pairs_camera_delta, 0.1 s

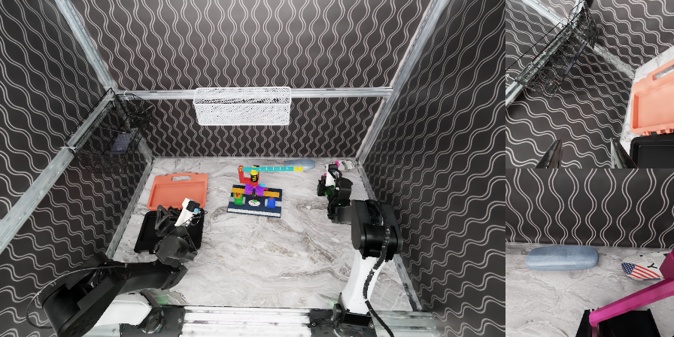R 322 43 974, -4 -53 85, 100 -5 2, 6. L -302 143 748, -57 -66 49, 45 26 86, 43. Camera 870, -3 -66 -75

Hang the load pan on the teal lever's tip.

R: position x=-18 y=+9 z=-50 rotation rx=+0.6 ry=+1.7 rz=+1.9 grip=-6 | L: position x=+0 y=+0 z=+0 rotation rx=+0.0 ry=-0.1 rz=+0.0 grip=+1
